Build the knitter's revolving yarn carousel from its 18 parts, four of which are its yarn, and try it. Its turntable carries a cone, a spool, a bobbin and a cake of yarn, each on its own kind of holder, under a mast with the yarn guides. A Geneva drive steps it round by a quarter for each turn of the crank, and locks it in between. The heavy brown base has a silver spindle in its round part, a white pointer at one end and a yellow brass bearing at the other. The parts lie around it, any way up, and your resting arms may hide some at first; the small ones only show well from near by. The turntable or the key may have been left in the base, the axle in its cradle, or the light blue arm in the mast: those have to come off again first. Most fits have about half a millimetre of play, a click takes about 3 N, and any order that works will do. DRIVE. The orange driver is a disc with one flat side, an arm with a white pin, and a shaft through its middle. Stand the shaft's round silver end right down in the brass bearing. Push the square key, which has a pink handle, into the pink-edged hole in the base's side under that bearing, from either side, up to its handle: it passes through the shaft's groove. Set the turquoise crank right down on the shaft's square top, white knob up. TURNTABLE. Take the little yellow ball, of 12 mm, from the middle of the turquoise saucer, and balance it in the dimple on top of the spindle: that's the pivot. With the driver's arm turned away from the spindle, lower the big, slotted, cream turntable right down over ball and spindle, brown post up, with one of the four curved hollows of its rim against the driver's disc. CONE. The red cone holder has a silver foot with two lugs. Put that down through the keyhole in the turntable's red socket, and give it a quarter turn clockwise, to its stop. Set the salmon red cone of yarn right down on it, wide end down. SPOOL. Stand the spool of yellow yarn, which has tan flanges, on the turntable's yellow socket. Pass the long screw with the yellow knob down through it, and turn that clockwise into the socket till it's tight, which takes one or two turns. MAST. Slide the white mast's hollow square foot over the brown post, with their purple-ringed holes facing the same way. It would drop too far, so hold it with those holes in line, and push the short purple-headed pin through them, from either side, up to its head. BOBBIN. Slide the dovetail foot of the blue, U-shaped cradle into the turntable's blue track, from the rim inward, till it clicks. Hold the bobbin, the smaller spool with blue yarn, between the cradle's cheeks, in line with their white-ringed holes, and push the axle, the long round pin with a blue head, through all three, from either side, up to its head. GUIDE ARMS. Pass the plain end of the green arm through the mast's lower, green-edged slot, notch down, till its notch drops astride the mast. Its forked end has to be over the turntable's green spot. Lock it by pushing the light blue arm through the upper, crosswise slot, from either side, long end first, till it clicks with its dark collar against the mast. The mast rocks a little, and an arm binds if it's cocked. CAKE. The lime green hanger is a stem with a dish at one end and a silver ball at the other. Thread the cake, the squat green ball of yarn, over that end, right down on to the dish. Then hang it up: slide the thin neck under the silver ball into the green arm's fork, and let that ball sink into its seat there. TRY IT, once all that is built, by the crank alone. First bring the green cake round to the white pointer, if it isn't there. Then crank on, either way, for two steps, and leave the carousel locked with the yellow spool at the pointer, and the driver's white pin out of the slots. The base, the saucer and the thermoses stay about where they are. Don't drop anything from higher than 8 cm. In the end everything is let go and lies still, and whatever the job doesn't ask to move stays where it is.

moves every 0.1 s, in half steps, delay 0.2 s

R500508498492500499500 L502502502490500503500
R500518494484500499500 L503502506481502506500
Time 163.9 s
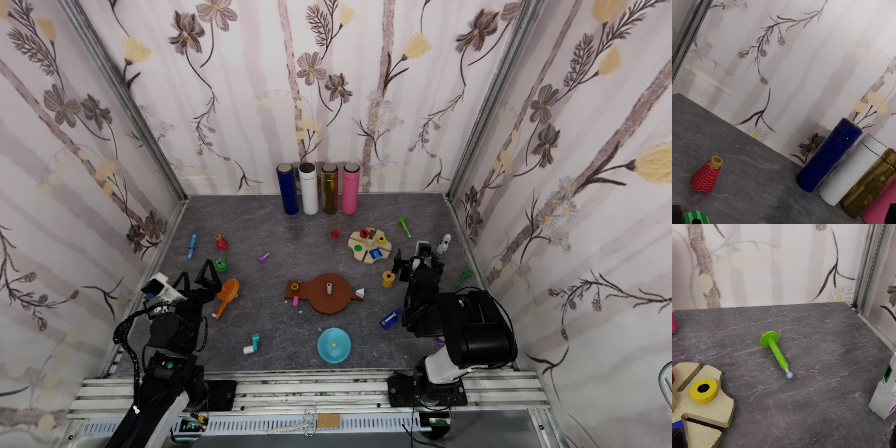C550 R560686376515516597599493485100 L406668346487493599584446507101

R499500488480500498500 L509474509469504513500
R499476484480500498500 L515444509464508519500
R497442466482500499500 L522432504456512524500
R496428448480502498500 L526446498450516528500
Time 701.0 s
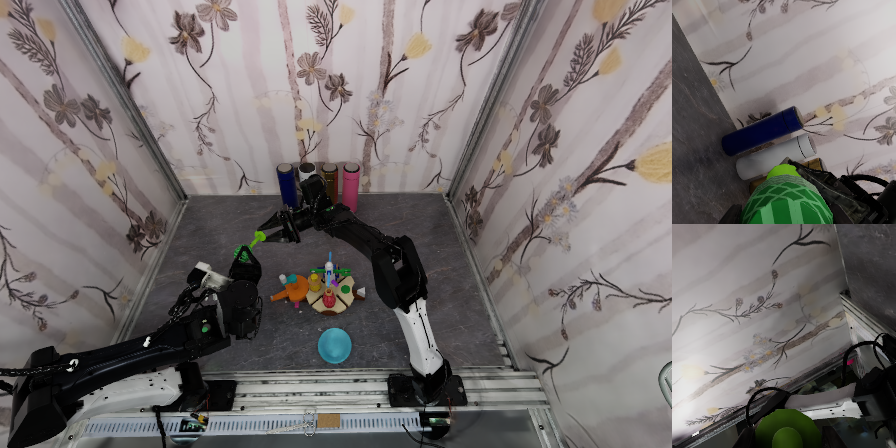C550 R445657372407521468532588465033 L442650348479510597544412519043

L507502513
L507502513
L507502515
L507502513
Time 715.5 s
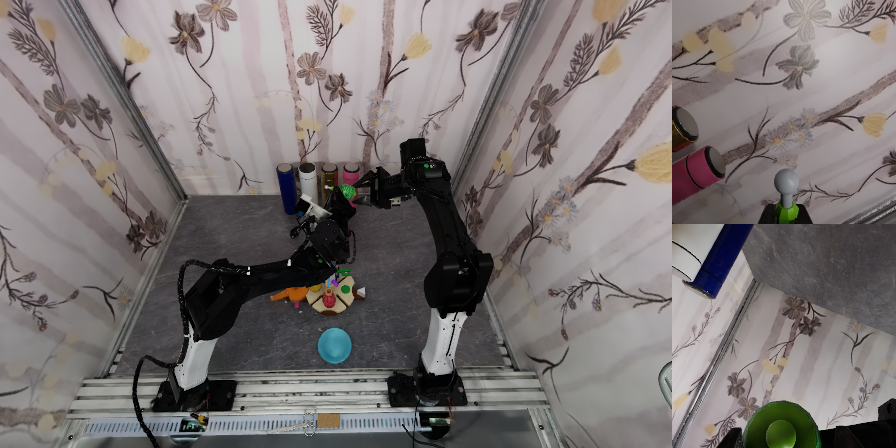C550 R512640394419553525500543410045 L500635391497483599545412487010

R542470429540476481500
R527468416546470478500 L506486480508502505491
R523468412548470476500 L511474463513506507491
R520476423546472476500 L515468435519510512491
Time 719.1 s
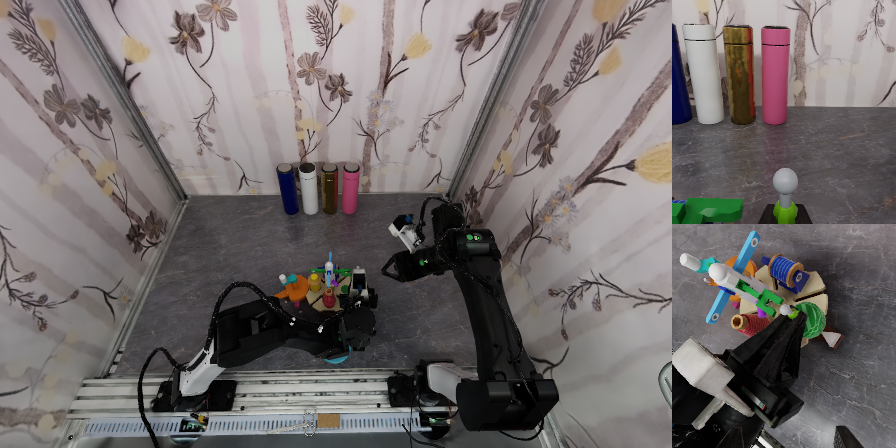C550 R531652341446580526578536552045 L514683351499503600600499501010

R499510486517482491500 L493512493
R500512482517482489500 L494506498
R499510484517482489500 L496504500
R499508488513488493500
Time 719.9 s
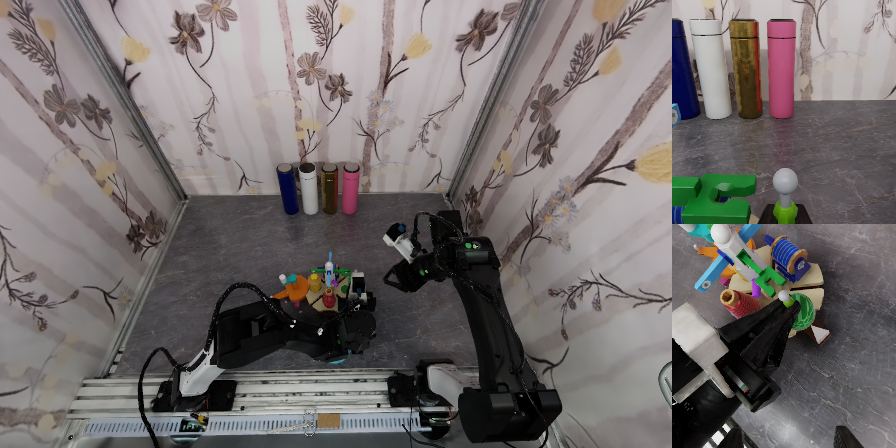C550 R532655338449582527571522567045 L512685350497504600600502503010

R496500496
R496500496
R498500496
hold
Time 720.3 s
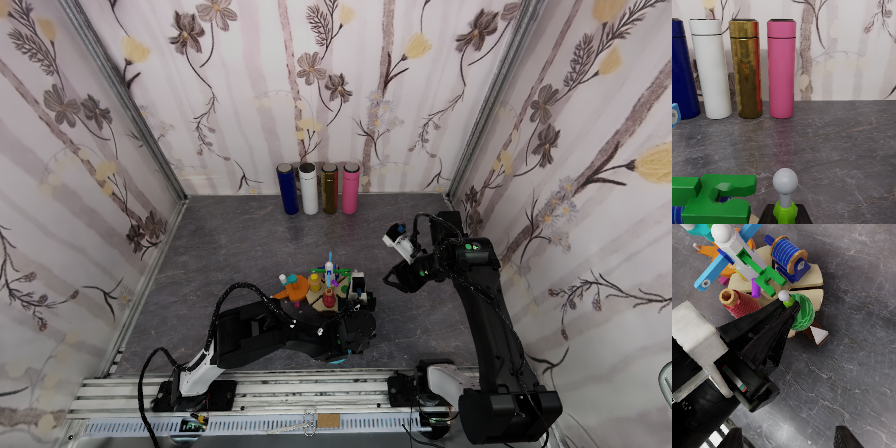C550 R531655338449581528570521568045 L512685350497504600600502503010

hold
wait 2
L500504504502500498491
L499508508504500496491
L493508507504500496491
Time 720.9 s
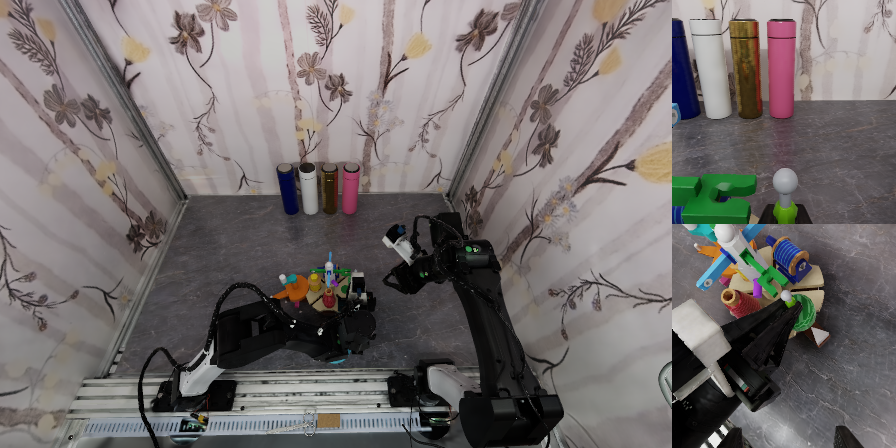C550 R531655338449581528570521568045 L512685350497504600600501503010

L490502505
L484492505
L488486505
L492484505
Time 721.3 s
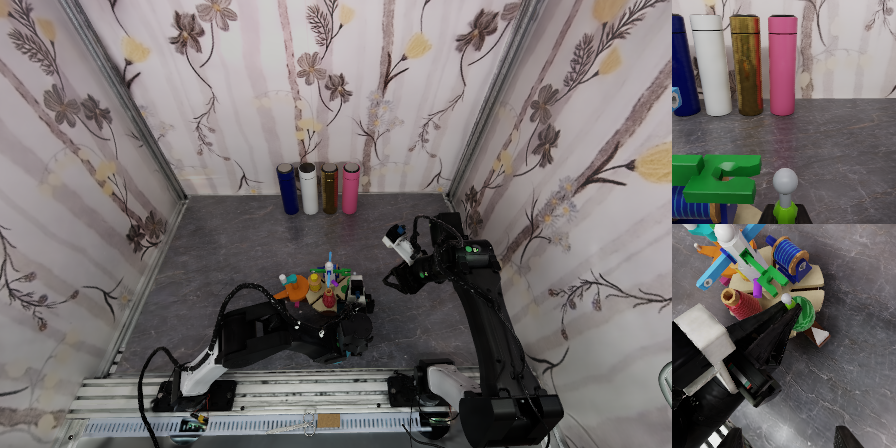C550 R531655337449581528570521568045 L511688350497503600600501503010

L497480508
L497480508
L497480508
L500482506
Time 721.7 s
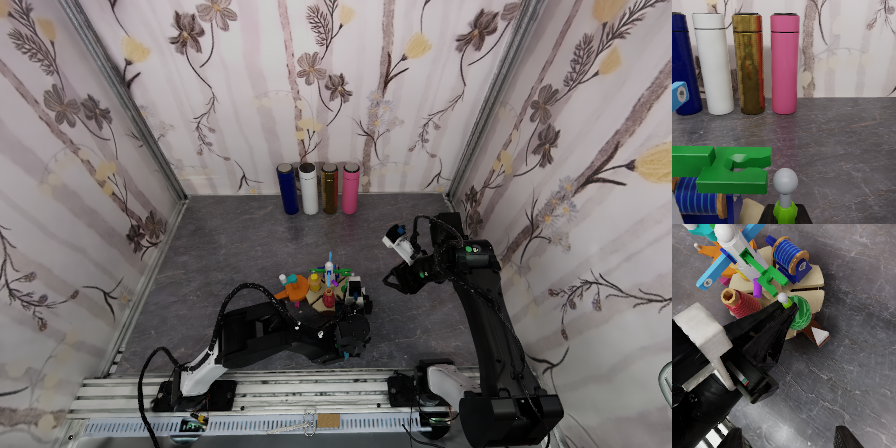C550 R531655337449581528570521568045 L510689349497503600600501503010

L500482504
L502484502
L502486500
L502486500
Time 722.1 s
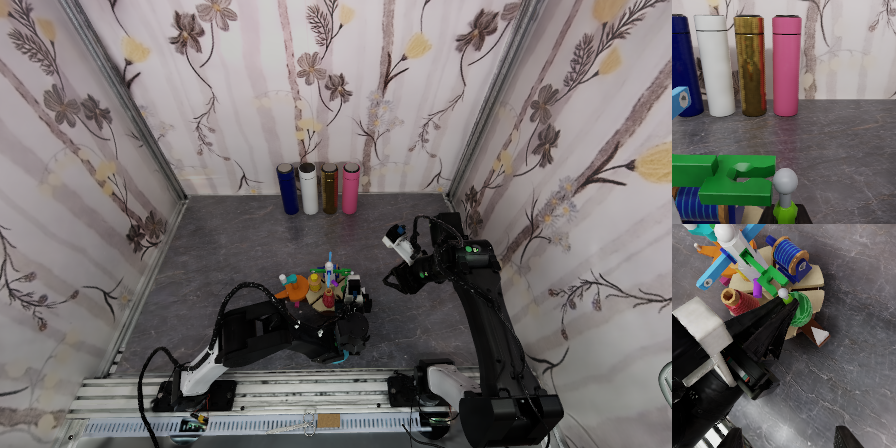C550 R531655337449581528570521568045 L510689350497502600600501503010

L500486500
L500490500
L500494500
hold
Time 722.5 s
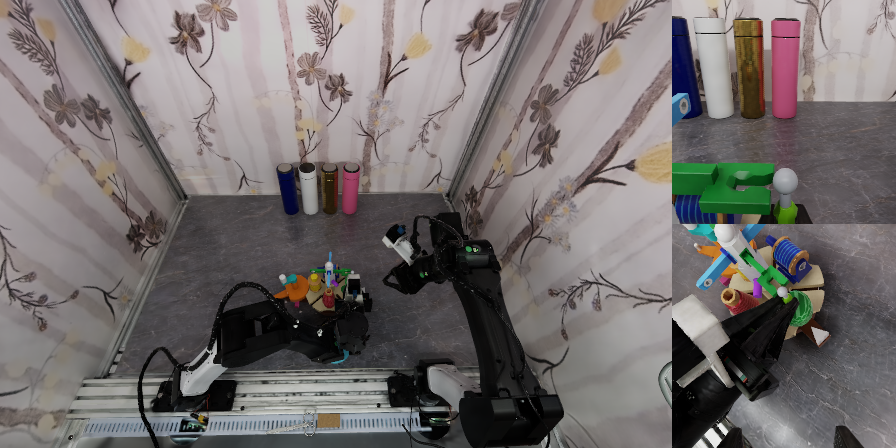C550 R531655337449581528570521568045 L510687350497502600600500503010

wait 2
L508502501
L514500503
L518500503502500500491
L510502503
L498512502
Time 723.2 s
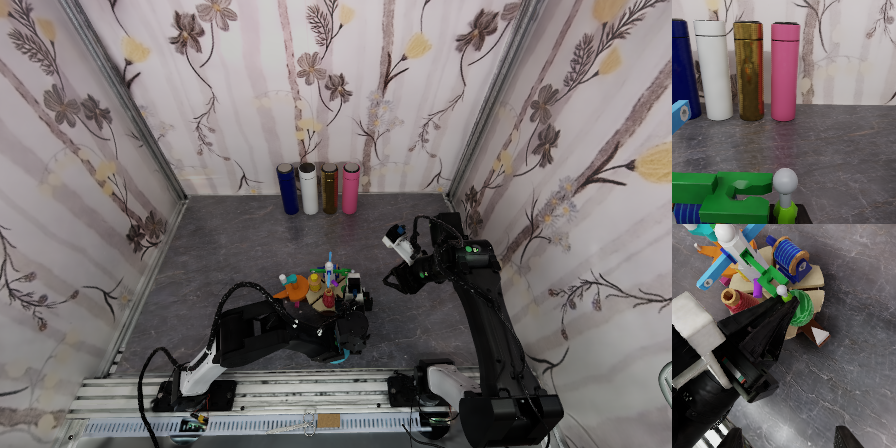C550 R531655337449581528570521568045 L511686350498502600600499503010

L490518501
L490520501
L492522501500500506491
L492518501
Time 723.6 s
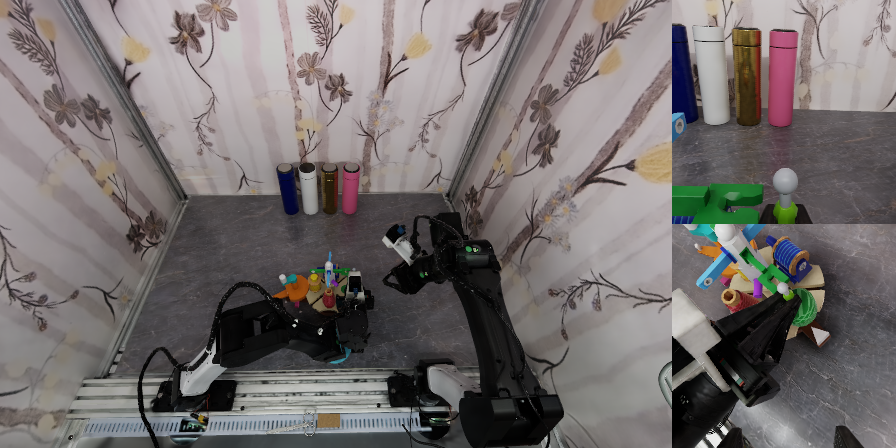C550 R531655337449581528570521568045 L511684351498501600600497502010

L492518501
L492520501498496506491
L492520501498496506491
L492520501498496506491
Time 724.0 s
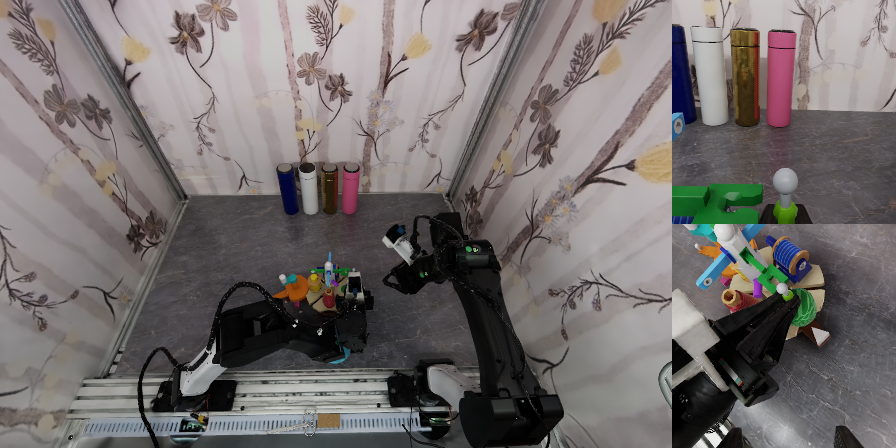C550 R531655337449581528570521568046 L511684351499500600600497501010

L494520501498498506491
L494518501
L494516503
L494512503
L494510503
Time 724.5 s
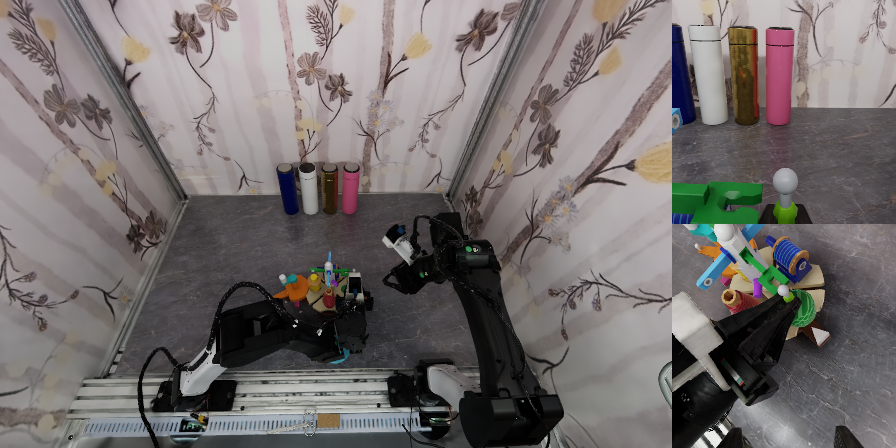C550 R531655337449581528570521568046 L511685350500501600600499500010

L494510501
L494508501
L496508502
L496506502
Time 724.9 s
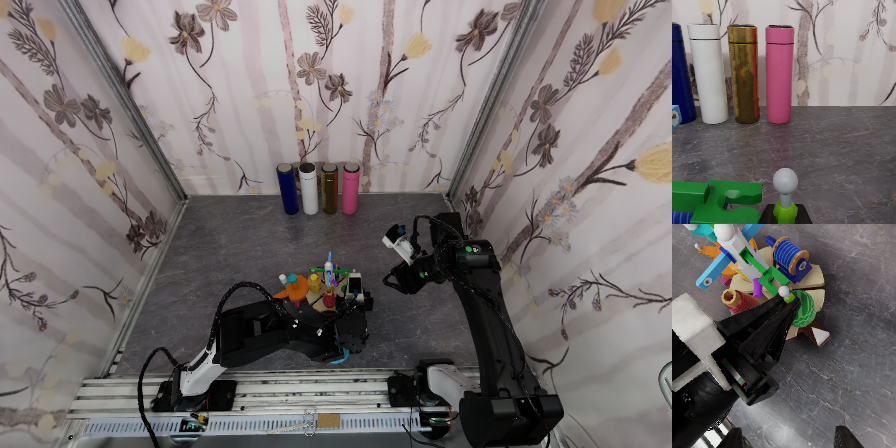C550 R531655337449581528570521568046 L511685350500501600600500500010

L496504502
L496500502
L496498502
L496498502
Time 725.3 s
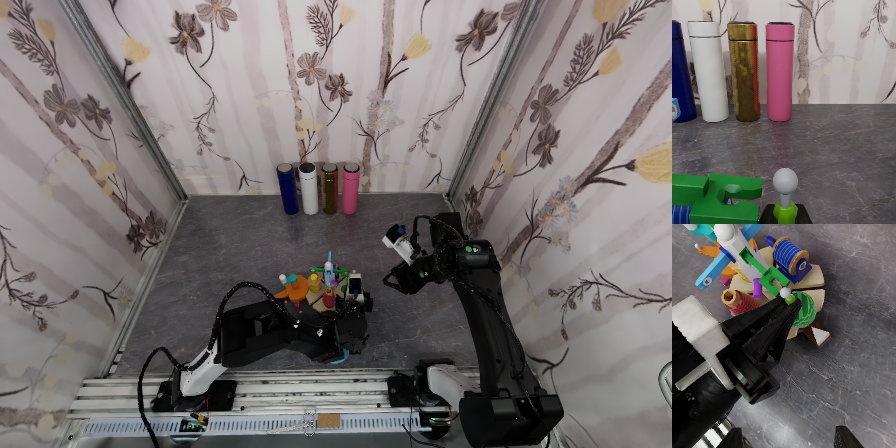C550 R531655337449581528570521568046 L511687350500501600600500500010

L496498502
L496498502
L496498502
L496498502
L496498502
L496498502
L500504502501498510491
L502510504500498518491
L504512504500500522491
L498508504501500516491
L506500499501508510491
L505496492502510504491
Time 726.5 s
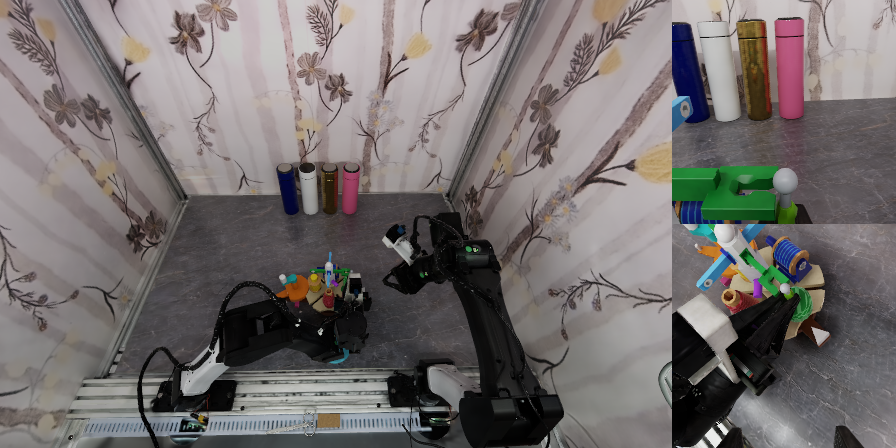C550 R531655337449581528570521568046 L509688352495502600600507505010

L507494493502510502491
L506488495502508498491
L506486495502506496491
L506488495502506496491
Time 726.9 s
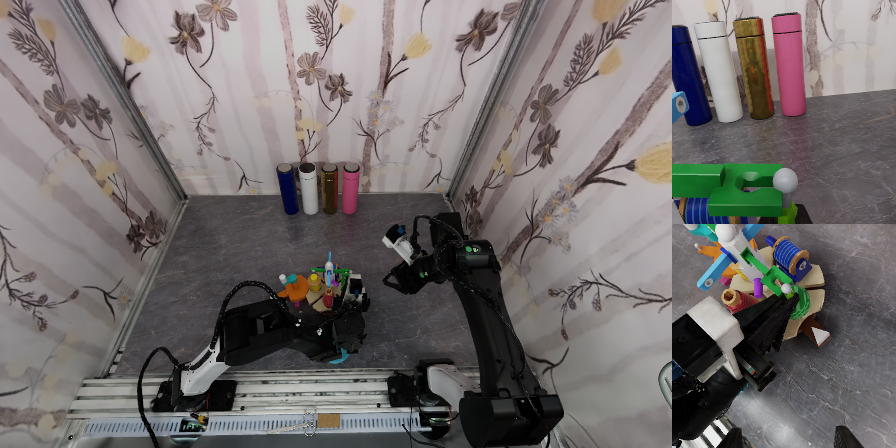C550 R531655337449581528570521568046 L508690352497502600599512503010

L506486495502506496491
L508488495
L508488497
L508488497
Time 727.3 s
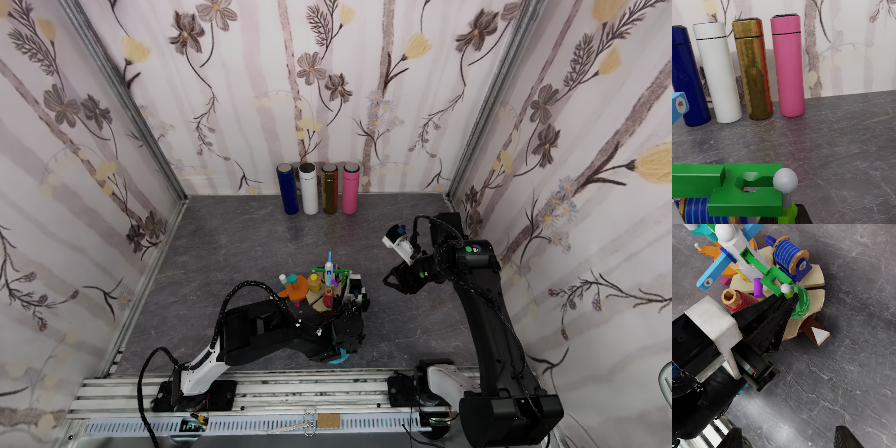C550 R531655337449581528570521568046 L508690352497501600599511503010

L508488497
L506490497
L506490497
L506490497
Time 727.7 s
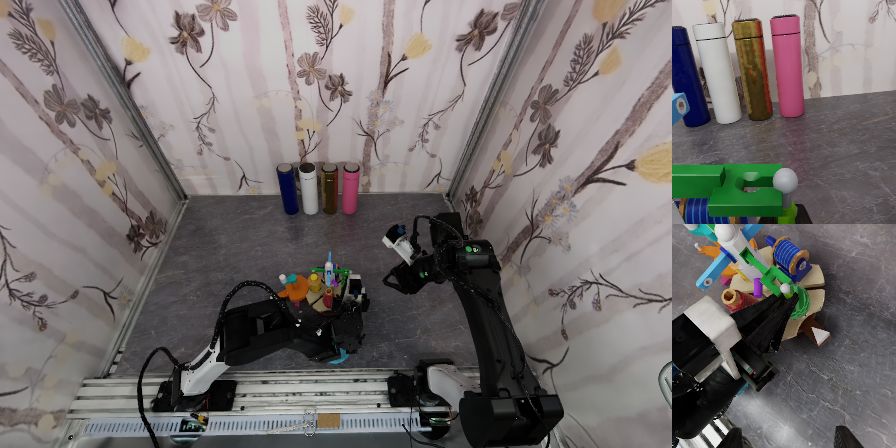C550 R531655337449581528570521568046 L508690352497501600599511502010

L506490497
L506490497
L506490499
L506492499
L506494499
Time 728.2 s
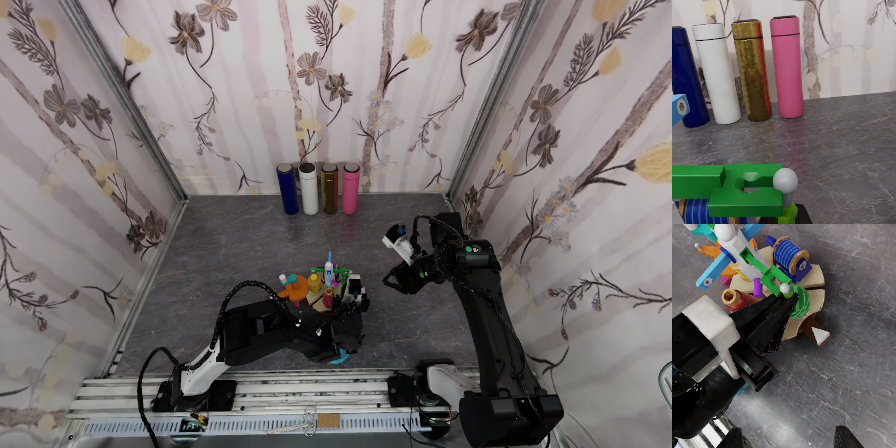C550 R531655337449581528570521568046 L508689352498501600599511502010

L506496499
L506498499
L506498499
L504498498
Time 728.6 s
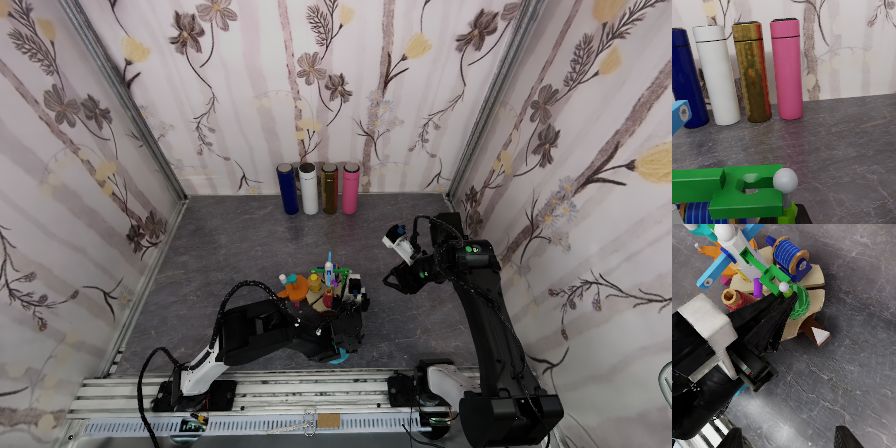C550 R531655337449581528570521568046 L508689352498501600599510502010

L504498498
L504498498
L504500498
L504500498
hold
L510506499
L518510500
L518512500
L522506500497500494491
L524504496495500490491
L520508496495500490491
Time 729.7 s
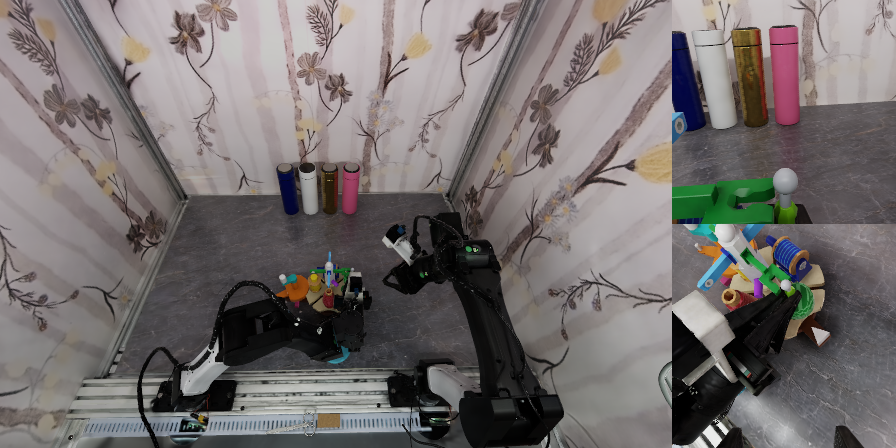C550 R531655337449581528570521568046 L510686352498500600600507502010

L512508495497500494491
L504510498
L502508500
L502506500
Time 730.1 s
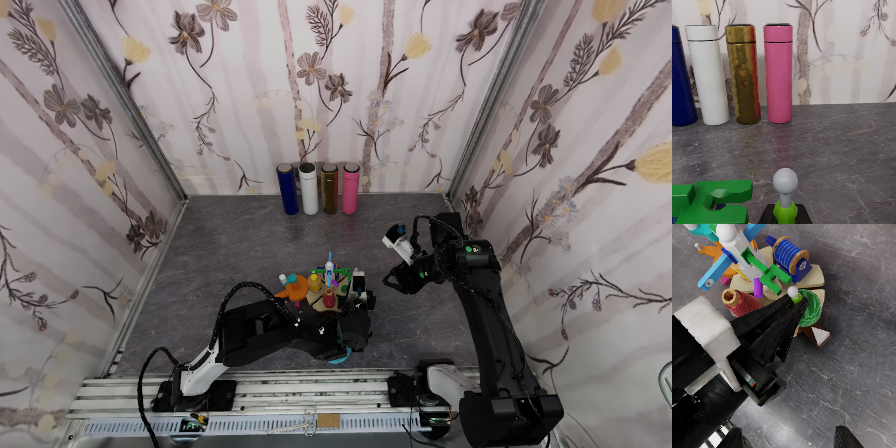C550 R531655337449581528570521568046 L512686352499501600600503501010

L502506500
L502504498
L502504498
L500504498
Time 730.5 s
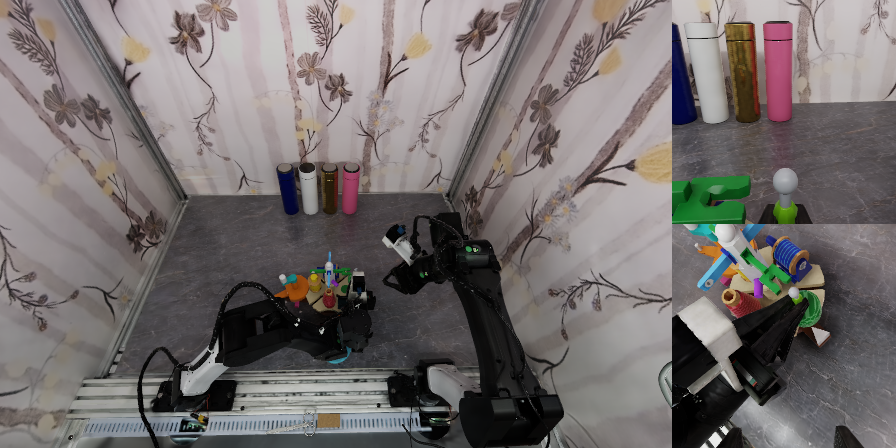C550 R531655337449581528570521568046 L513686352499502600600503501010

L500506498
L500506500
L500506500
L500504500
L500504500
L500504500
L500504500
L500504500
L500504500
L500504500
L500504500
L500504500
L500504500
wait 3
L500504500498500498491
L500502500499500494491
L494502501
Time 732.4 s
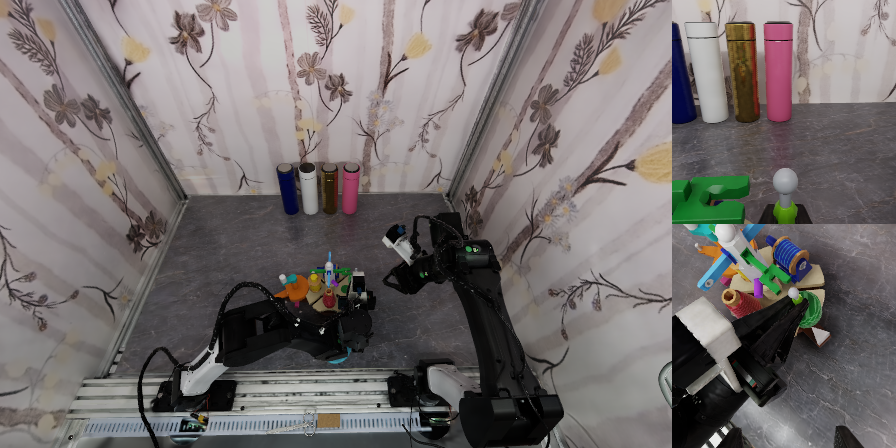C550 R531655337449581528570521568046 L513686351499502600600502501010

L488500501
L482500502
L478500502
L482496500
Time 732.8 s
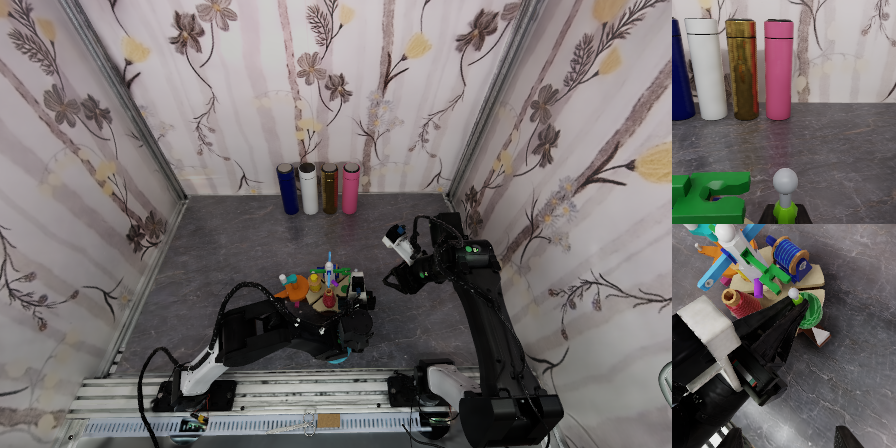C550 R531655337449581528570521568046 L513687351499503600600500501010

L488488501
L492482501
L492482501
L492482501
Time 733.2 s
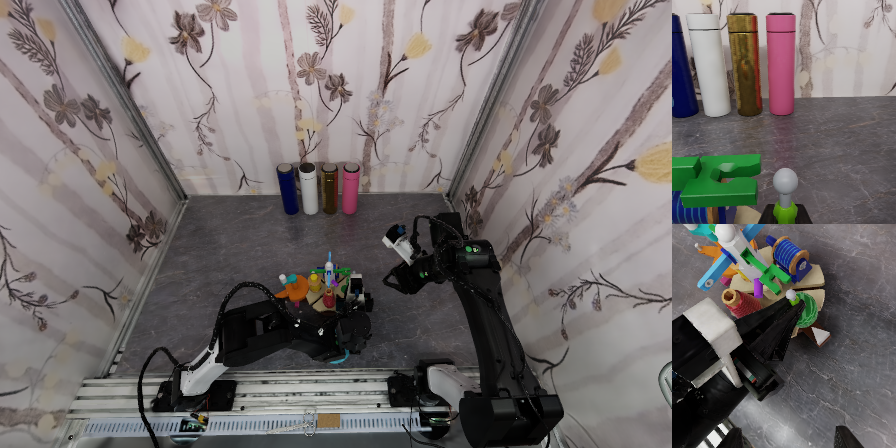C550 R531655337449581528570521568046 L511689351499503600600503501010

L492482501
L492482501
L494480501
L496482502
L498488502
hold
